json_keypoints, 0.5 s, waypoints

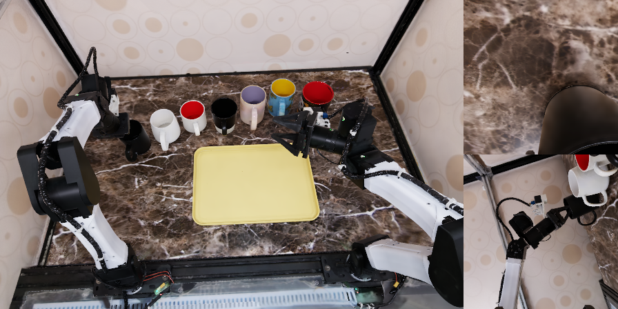R 307 -96 244, 44 88 -15, -32 -1 -95, 50. L 429 374 91, 34 6 -94, 8 -100 -3, 8. Camera -111 33 837, 51 -1 -86, -5 -100 -2
{"right": {"points": [254.4, -201.7, 262.2, 318.4, -95.3, 276.7, 296.4, -95.8, 210.8]}, "left": {"points": [388.5, 367.1, 203.7, 430.1, 359.6, 90.5, 427.9, 387.9, 91.4]}}

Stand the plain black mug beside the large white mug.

{"right": {"points": [253.8, -201.5, 261.3, 318.0, -95.4, 277.1, 296.8, -95.8, 210.4]}, "left": {"points": [384.8, 365.1, 196.3, 424.9, 361.6, 82.7, 422.8, 381.5, 83.2]}}
